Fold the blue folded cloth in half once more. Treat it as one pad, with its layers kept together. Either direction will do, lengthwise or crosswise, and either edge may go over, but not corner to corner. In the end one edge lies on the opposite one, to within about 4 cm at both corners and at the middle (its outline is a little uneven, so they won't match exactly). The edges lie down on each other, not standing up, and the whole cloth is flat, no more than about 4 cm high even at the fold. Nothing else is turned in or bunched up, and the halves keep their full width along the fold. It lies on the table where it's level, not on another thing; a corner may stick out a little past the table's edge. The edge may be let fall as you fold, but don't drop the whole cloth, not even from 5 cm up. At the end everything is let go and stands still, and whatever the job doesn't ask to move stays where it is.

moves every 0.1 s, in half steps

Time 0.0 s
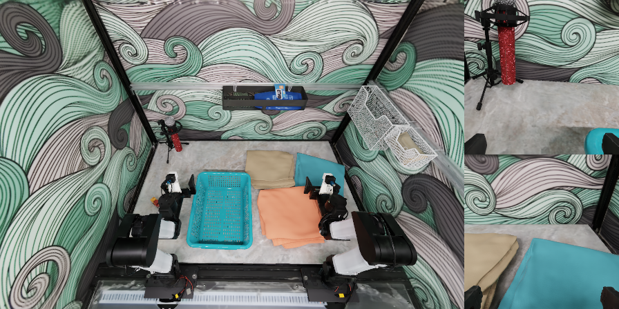C550 R598685373508508599600497493094 L442681375504504600600491496095

R512504503494502499460
R521508507490506498460
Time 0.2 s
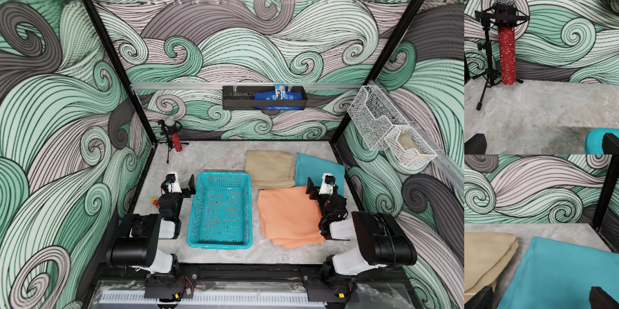C550 R599686373508510599600497492066 L442681375504504600600491496095

R551516518476512497460
R580516528466518494480
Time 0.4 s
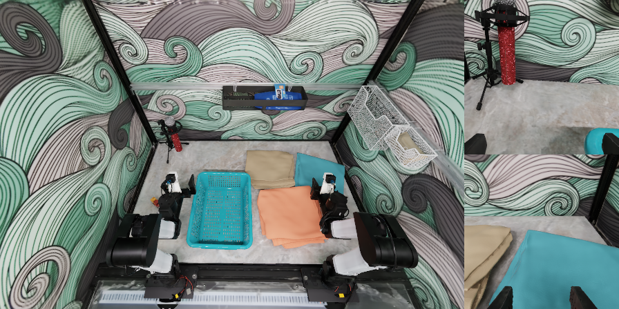C550 R603687374512515598599496489041 L442681375504504600600491496095

R611528535450524493490
R622552534436528492500
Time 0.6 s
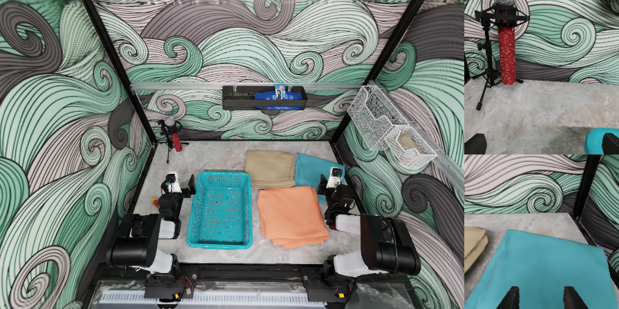C550 R613686379520522595598492481036 L442681375504504600600491496095

R626582530424530493500
R626602524415530493500
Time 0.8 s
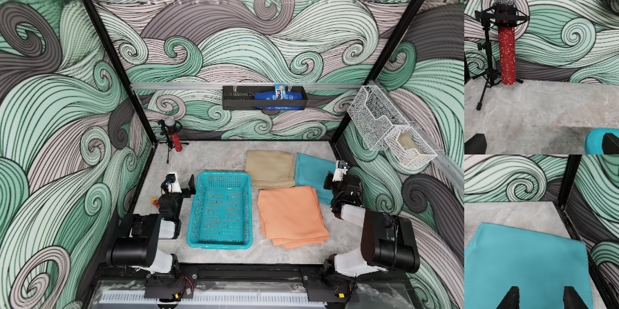C550 R623688383528536589596487475036 L442681375504504600600491496095

R622618515413532495500
R618614504415532495500
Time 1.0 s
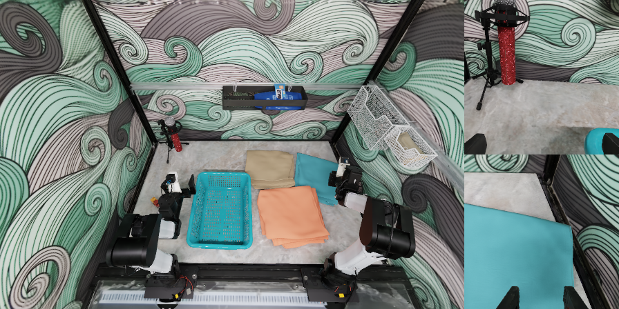C550 R633696387535552578594481471036 L442681375504504600600491496095

R597600495428528494500
R582586490438526494500
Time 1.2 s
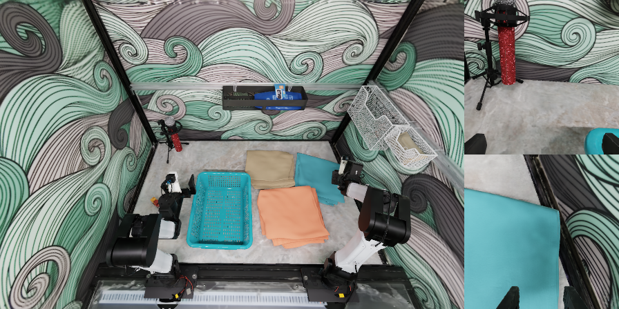C550 R640703389540563566591474469036 L442681375504504600600491496095

R555566482452520495500
R541548483464514496500
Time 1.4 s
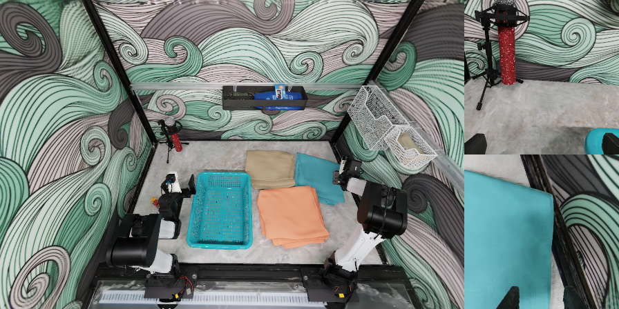C550 R644708389543570557590470468036 L442681375504504600600491496095

R527526481478510497500
R520512486486508497500
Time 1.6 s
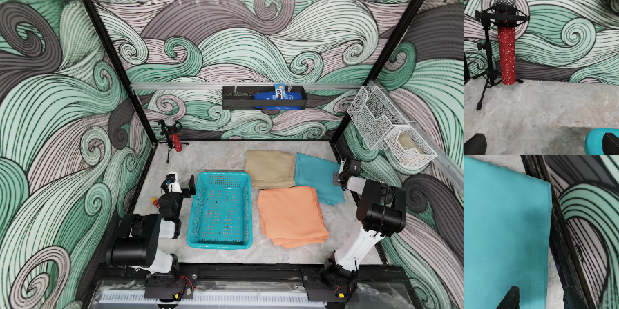C550 R645710388544573553589468468036 L442681375504504600600491496095

R514504491492506498500
R513502497497504497500
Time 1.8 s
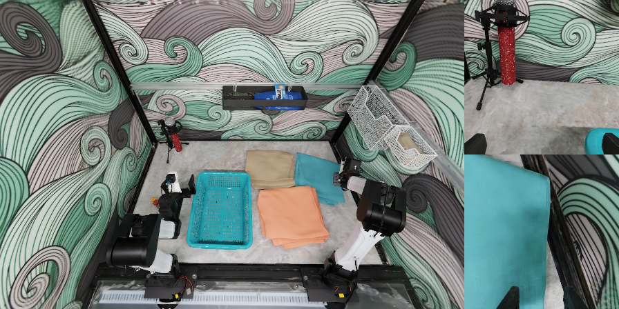C550 R645710387545573551589468468036 L442681375504504600600491496095

R513500499
R513500499
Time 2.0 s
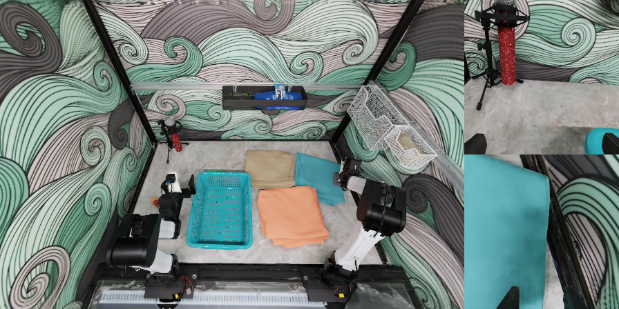C550 R645710387545573551589467468036 L442681375504504600600491496095

R510500500
R508500500
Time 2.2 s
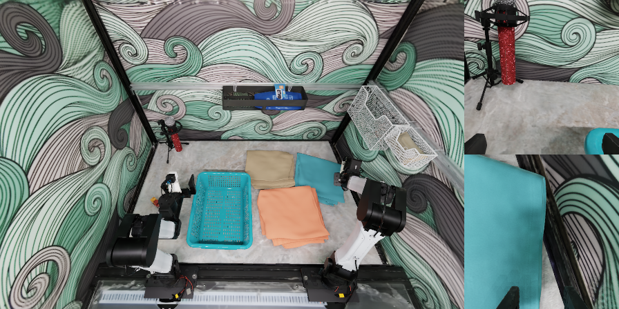C550 R646710387546573550588466467036 L442681375504504600600491496095

hold
hold
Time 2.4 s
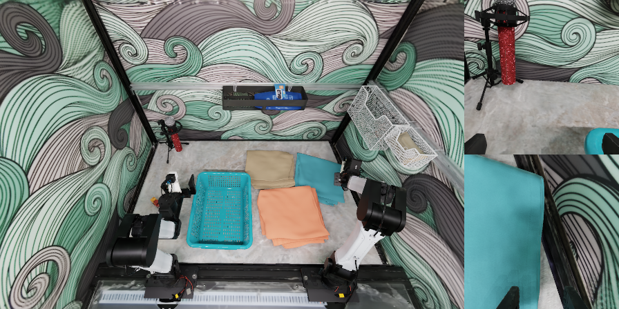C550 R647710387547573550588466467036 L442681375504504600600491496095

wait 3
R502504502
R505510505
R506512508
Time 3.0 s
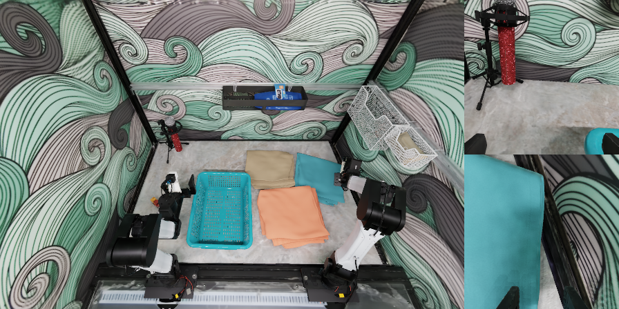C550 R647711387546574549588466467036 L442681375504504600600491496095

R506512508
R508508512
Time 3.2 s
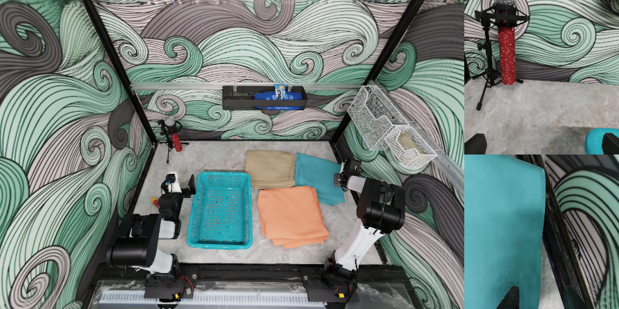C550 R647713387546574548588466468036 L442681375504504600600491496095

R507504514
R507504514
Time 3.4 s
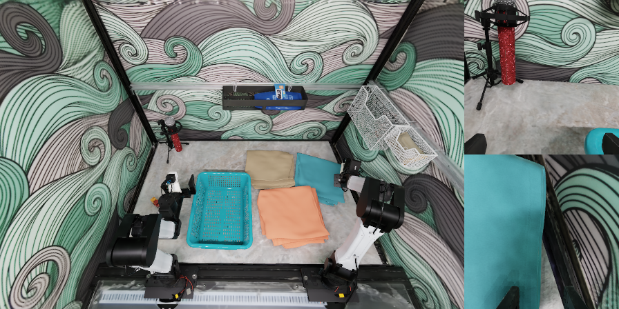C550 R648714387546575548588466468036 L442681375504504600600491496095

R504506511
R502506511
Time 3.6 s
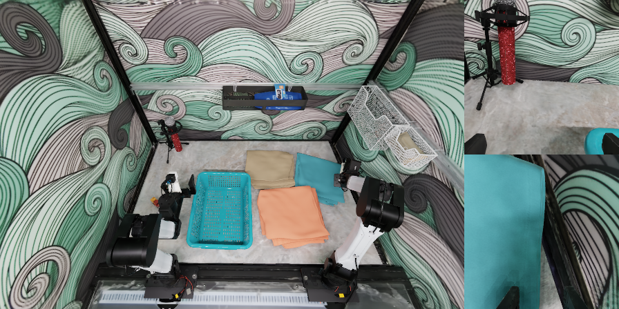C550 R648714388547574549588466467036 L442681375504504600600491496095

R500512508
R499518504
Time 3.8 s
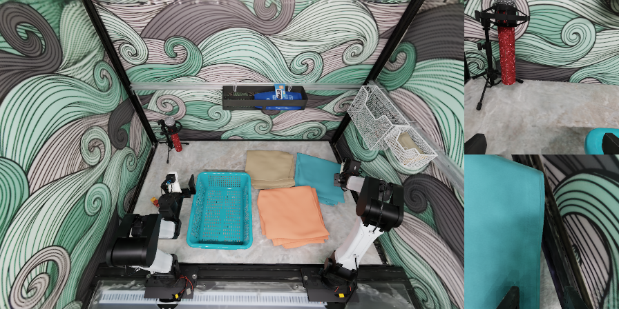C550 R649714388547573550588466467036 L442681375504504600600491496095

R498522502
R497526497
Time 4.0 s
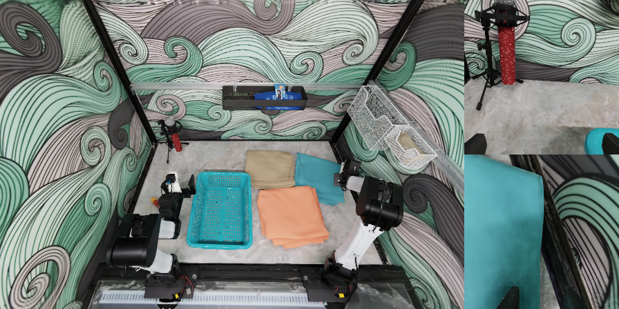C550 R649714389548572551588466466036 L442681375504504600600491496095

R500500500500500500500
R500500500
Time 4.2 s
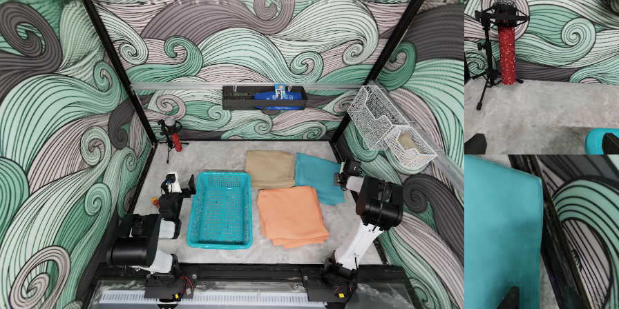C550 R649714390548571551588466466036 L442681375504504600600491496095

hold
hold
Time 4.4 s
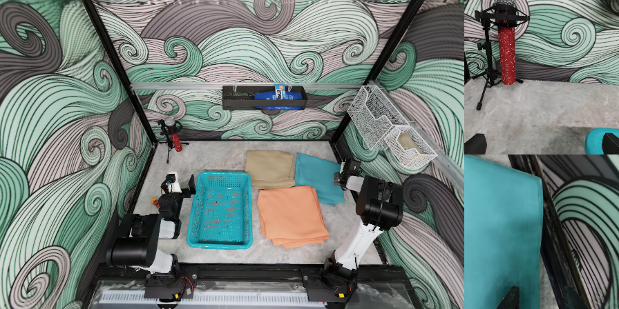C550 R649714390548572551588466466036 L442681375504504600600491496095

R498508498500500500464
R498512498500500500464
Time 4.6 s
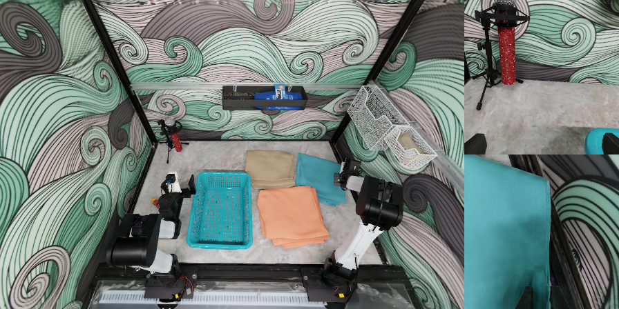C550 R649715390548572551588466466012 L442681375504504600600491496095

R500512498500500500485
R498508500502500500492
